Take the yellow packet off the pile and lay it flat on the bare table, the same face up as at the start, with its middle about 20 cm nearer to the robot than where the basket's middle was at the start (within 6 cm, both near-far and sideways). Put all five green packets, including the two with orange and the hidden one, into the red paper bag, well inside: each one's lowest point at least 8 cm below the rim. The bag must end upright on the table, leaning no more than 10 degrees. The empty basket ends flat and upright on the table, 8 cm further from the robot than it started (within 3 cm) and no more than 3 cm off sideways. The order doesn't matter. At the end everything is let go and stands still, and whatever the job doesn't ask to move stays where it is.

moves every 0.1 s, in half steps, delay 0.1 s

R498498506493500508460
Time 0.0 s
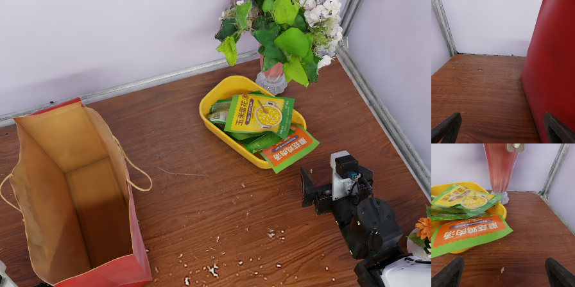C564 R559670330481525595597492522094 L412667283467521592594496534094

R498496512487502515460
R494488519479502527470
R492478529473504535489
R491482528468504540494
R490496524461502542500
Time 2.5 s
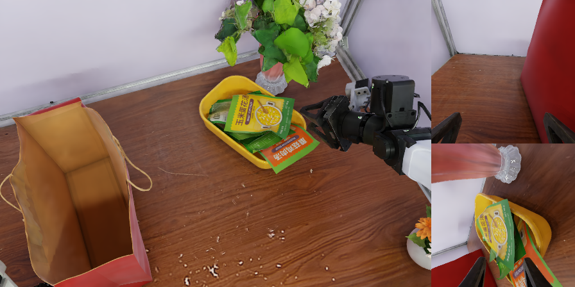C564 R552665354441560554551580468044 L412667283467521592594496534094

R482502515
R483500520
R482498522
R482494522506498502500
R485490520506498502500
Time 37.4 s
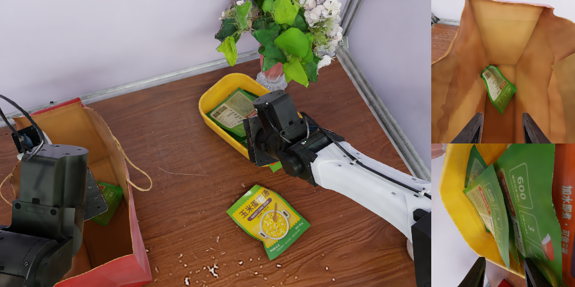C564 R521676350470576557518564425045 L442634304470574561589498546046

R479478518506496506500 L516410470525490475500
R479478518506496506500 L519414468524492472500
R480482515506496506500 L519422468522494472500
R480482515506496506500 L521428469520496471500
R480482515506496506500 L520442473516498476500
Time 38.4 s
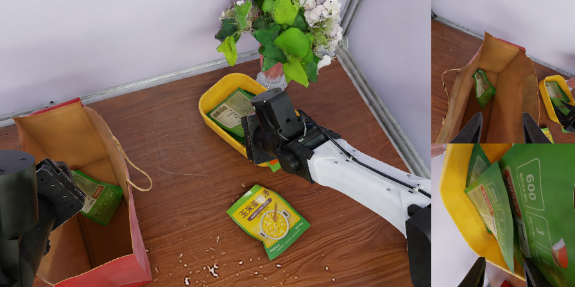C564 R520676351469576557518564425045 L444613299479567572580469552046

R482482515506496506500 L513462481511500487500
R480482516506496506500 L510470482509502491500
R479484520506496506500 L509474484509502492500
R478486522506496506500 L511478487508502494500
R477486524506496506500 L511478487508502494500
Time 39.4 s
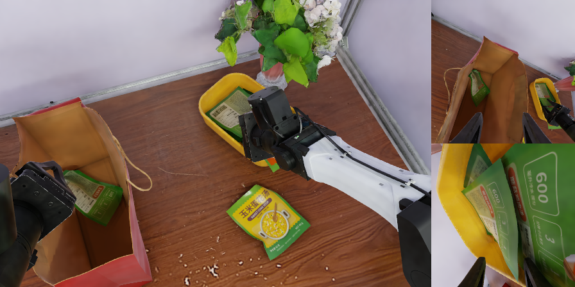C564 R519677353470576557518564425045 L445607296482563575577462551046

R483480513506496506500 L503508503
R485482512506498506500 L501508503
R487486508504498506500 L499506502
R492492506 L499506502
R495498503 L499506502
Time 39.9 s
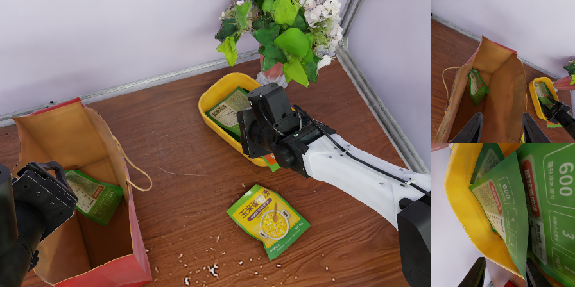C564 R517675355467574559518566427045 L445607296482563575577461550046

L499506502
L499506502
L499506502
R499496502502500501493 L499506502
R501492504504500501493 L499506502
R499494502507500504479 L499506502
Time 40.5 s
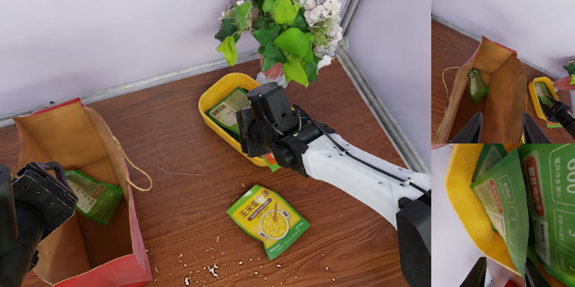C564 R517675355467574559517566427041 L445607296482563575577461550046

R499494497509500505483 L499506502
R501498492509500505477 L499504502
R505500485509500503485
R504486487509502505485
R506470489511502506493
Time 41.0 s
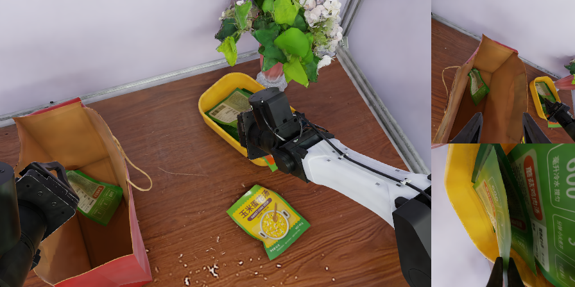C564 R516676356465570562515570430006 L445608296482564575577462551046

R510454482515500507500
R513454473516500508500
R506420470528500516500 L503492503504504493500
R497392470539500523500 L507486504508508488500
R492390479539500523499 L511484506509510486500
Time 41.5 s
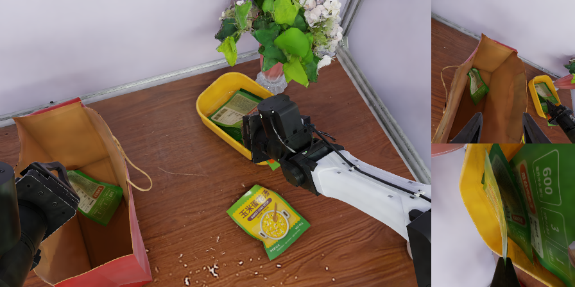C564 R518673353463565566512574434002 L446608296483564575577462550046

R480390472536502525499 L510474508515510482500
R471400461532504525499 L510462508520512479500
R466408444529506527499 L513456506523514476500
R477424456522506522499 L512452502521512480500
R480422460522510524499 L514446503524512478500
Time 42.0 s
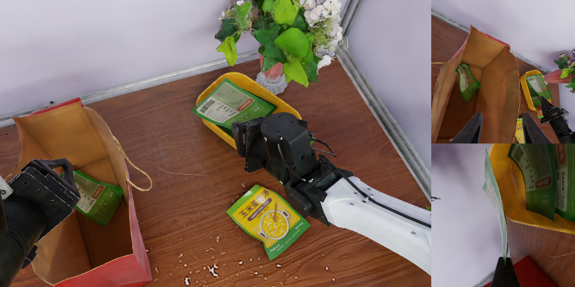C564 R512659346454548575504585448002 L448609298494564576576454545046

R480420458521510526499 L516446503525514477500
R478420444520512528499 L515446505526514473500
R480428453518508523499 L512450502522512478500
R481424456519510525499 L516446503524512478500
R483422456518512527499 L516444503525514477500
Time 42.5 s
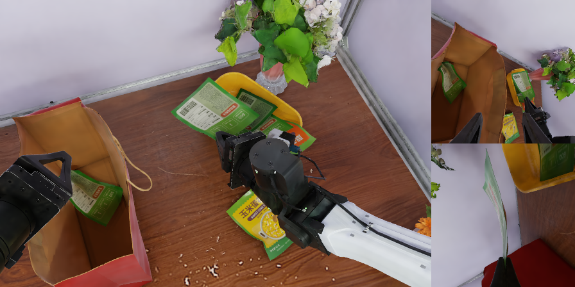C564 R503649335448534578493590457002 L450606299508558581571440536046

R478420446518512529499 L516442503525516475500
R484426454515510526499 L513444500524512478500
R488422460516510527499 L517442499526514479500
R487420462517512525499 L519442500527514477500
R479412455518510527499 L516438501528516473500
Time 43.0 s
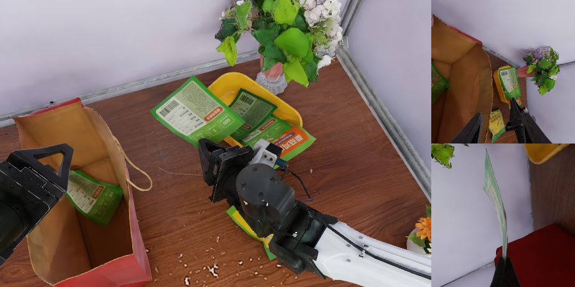C564 R496641327446523581484591463002 L452603300519552583566430528046

R484420461517508525499 L513440500526512479500
R484408467516510528499 L515438499526514479500
R482398471517512531499 L518434497528516478500
R472388463518510534499 L518432497529516476500
R478408470516508528499 L514438496526514479500
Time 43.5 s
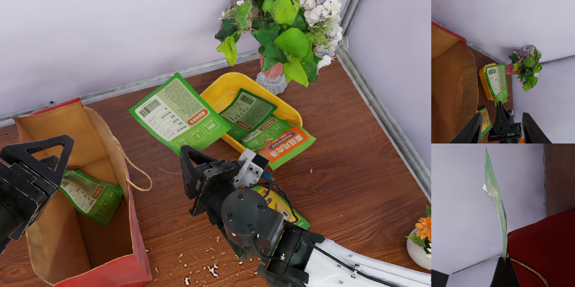C564 R489633319446512583475592470002 L454600302531542585557420519046

R479418474512510527499 L515438494525512481500
R476428477510510527499 L513438494525512483500
R464422469510508528499 L513438494525512483500
R475434475508506526499 L509442491523510487500
R477430475508506528499 L508448490520508492500
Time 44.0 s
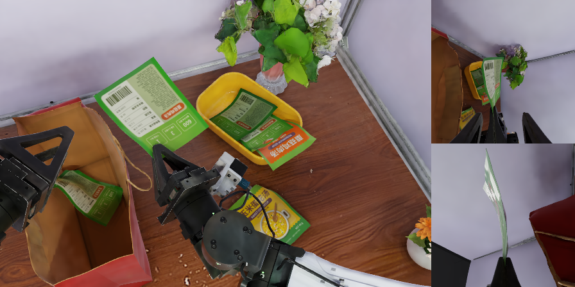C564 R479617312446495584458588478002 L456596304541532585547412510046

R478430478508508528499 L504454487518504496500
R473430474507506530499 L502454488518504497500
R475436473506504527499 L500458487515502499500
R489452484504504518499 L500458487515502499500
R494460487503506516499 L500464487513502500500
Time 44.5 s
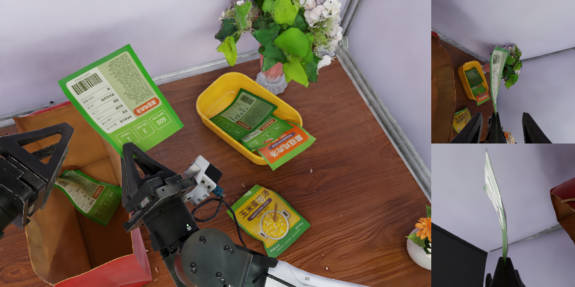C564 R472607308449484584445582482002 L456595304544528585545411506046

R493464489502504513499 L501474492509500499500
R490468486503502511499 L501488498
R491472484503502509499
R494476487504502508499 L499506504
R494478487504502508499 L499506504
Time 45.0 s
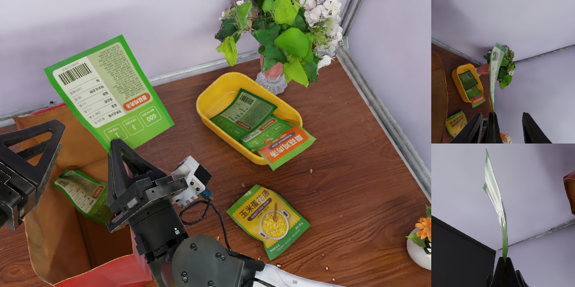C564 R469601306452479585438576484002 L456589302544522587544410500046

R493478489502500507499 L499506502
R494476487502500507499 L499506502
R496480488 L499506502
R497486491 L499506502
R498492493 L499506502
